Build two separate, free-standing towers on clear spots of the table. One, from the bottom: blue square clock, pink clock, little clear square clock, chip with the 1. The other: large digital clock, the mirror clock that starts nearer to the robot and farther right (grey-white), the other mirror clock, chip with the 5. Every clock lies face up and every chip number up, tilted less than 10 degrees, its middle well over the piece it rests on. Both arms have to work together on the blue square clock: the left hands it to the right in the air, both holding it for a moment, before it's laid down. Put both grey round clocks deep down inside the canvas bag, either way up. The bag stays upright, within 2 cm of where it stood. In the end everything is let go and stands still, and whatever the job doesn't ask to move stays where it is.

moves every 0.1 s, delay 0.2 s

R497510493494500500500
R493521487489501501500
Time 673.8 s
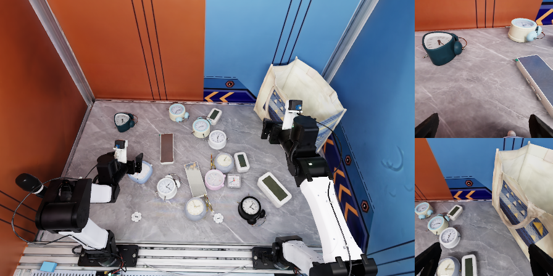C557 R567661371496539592600507501094 L428723378514541590599497486094

R481534474480499501500
R470542464474498501500
R461546455470496500500
R458544452469496500500
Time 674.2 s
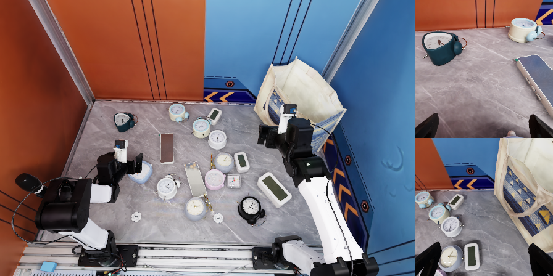C557 R563668367494550586600507503094 L428723378514541590599497486094

R457544452468496498488
R456546453468496496488
R456546453468495494482
R456545453468494493488
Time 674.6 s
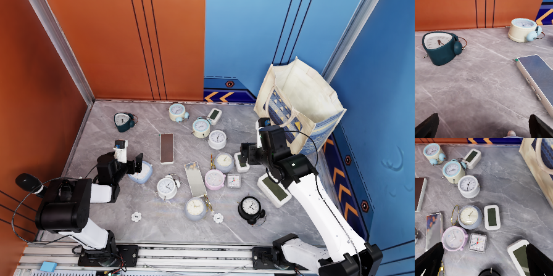C557 R546681353486574566599508512086 L428723378514541590599497486094

R456543453469494491483
R454542452469493491488
R454541453470492490482
R456540454471491489488
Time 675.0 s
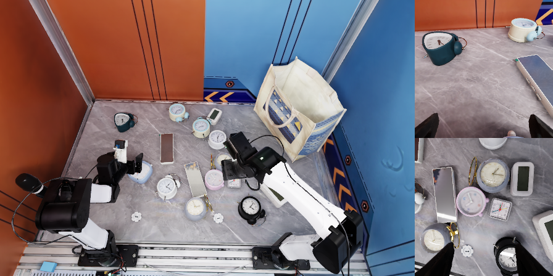C557 R529696340487592536597505522063 L428723378514541590599497486094

R463534461476492489483
R468528466480493490489
R479518476486496492475
R486510484490498494480
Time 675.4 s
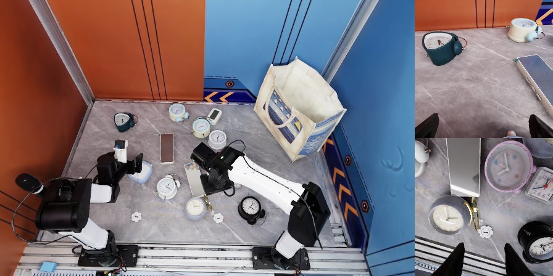C557 R513710328496599509594501533041 L428723378514541590599497486094

R495504490494500496489
R500500493496500497500
R503499493497501497500
R503499494497501497500
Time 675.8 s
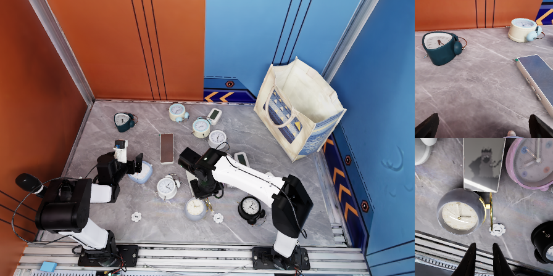C557 R507714325499600502593500537018 L428723378514541590599497486094

R502499494497501498500
R502499495497500498500
R502500495498500498500
R501500497
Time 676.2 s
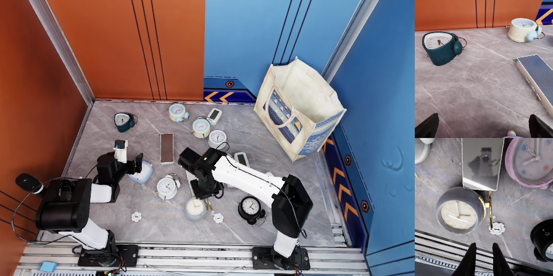C557 R508713325500600501593500536018 L428723378514541590599497486094

R501501498
hold
hold
hold
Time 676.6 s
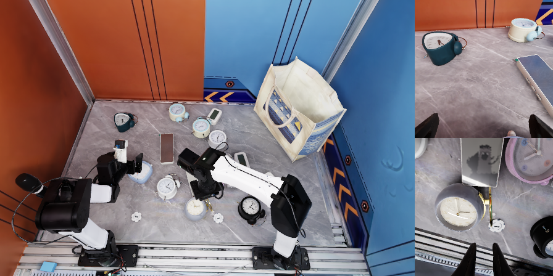C557 R508713324502600499593499536018 L428723378514541590599497486094

hold
R498504503501499501500
R496509506502497503500
R497520508502495503500
R500532509502494503500
R504537507501494501500
R505537507501495500500
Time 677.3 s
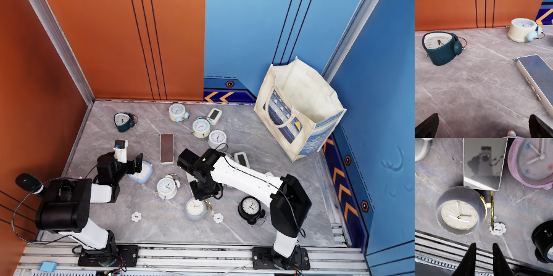C557 R507716324500600500592500538018 L428723378514541590599497486094

R503531506501496501500
R502526505501497501500
R503519503500498500500
R504516502
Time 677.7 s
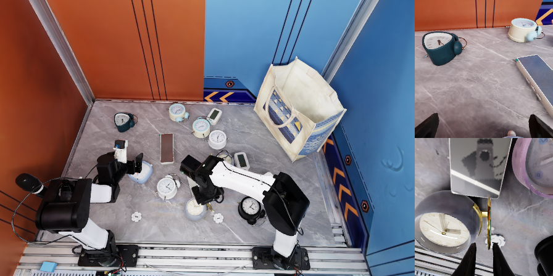C557 R509726324502600499591499541018 L428723378514541590599497486094

R505512501
R505509501
R504506501
R504506501
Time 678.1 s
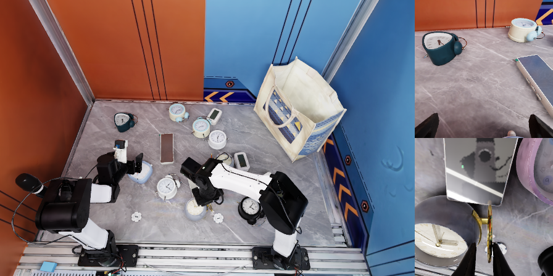C557 R509729325501600499591499542018 L428723378514541590599497486094

R505506501
R505506501
R504504501
R502502501
hold
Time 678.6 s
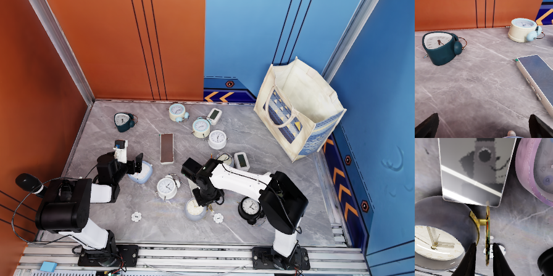C557 R510730325502600499591499542018 L428723378514541590599497486094

hold
hold
R501500500500501499482
R500500500500501499482
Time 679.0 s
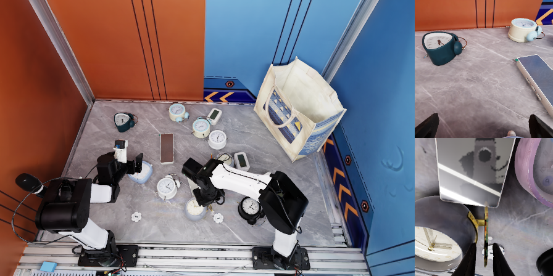C557 R510731325502600499590499543018 L428723378514541590599497486094

hold
hold
hold
hold
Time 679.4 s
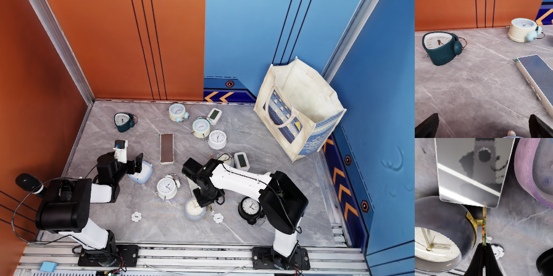C557 R510731325502600499590499543003 L428723378514541590599497486094

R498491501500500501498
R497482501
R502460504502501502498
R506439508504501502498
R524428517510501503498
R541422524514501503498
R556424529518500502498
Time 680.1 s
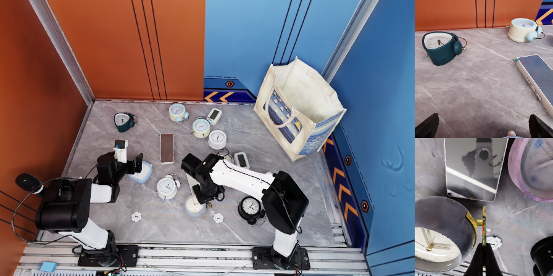C557 R510723327502600500591499542003 L428723378514541590599497486094

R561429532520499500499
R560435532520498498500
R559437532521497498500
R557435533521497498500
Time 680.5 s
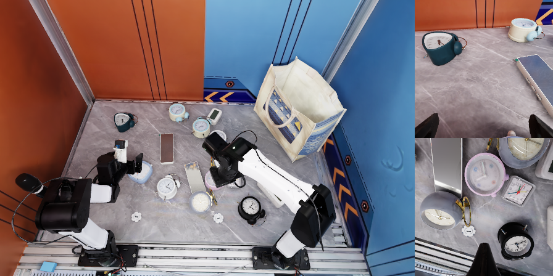C557 R526701336497599516593497537000 L428723378514541590599497486094

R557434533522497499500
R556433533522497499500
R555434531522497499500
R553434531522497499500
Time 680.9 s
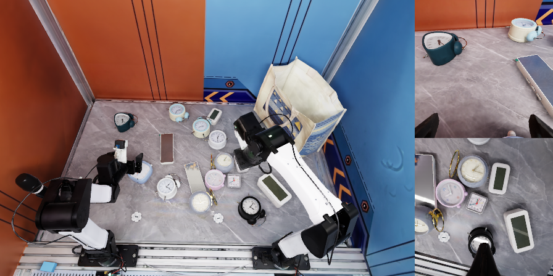C557 R544683348498594534594490532000 L428723378514541590599497486094

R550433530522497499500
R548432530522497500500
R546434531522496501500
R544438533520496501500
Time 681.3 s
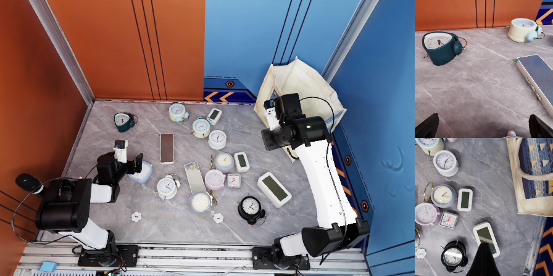C557 R564665359501585553596484524000 L428723378514541590599497486094

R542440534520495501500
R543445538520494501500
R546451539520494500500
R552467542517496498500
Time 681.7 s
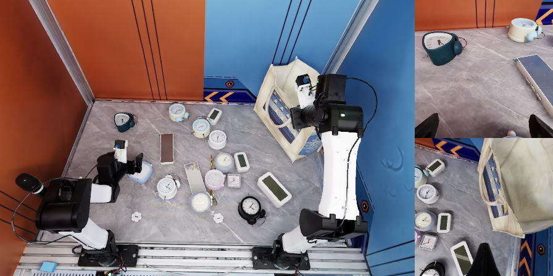C557 R583647370503573568597481516000 L428723378514541590599497486094

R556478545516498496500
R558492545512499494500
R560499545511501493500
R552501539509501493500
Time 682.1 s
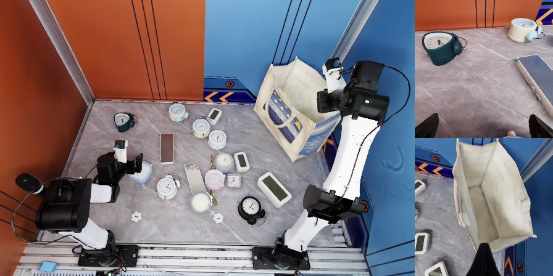C557 R603642383505565576597480511000 L428723378514541590599497486094

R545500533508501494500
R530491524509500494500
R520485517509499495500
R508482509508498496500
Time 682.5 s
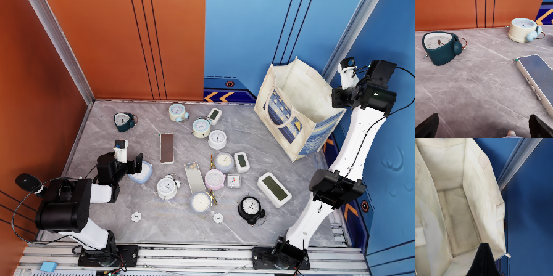C557 R622650394511565575597477505000 L428723378514541590599497486094

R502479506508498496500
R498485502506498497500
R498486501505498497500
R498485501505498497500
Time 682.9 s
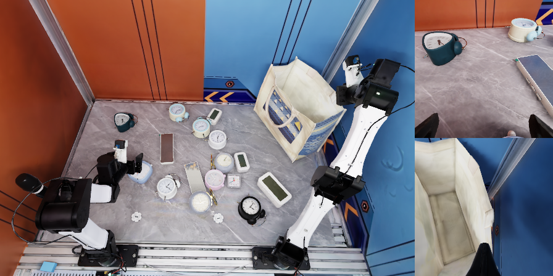C557 R626650398513562577597475504000 L428723378514541590599497486094

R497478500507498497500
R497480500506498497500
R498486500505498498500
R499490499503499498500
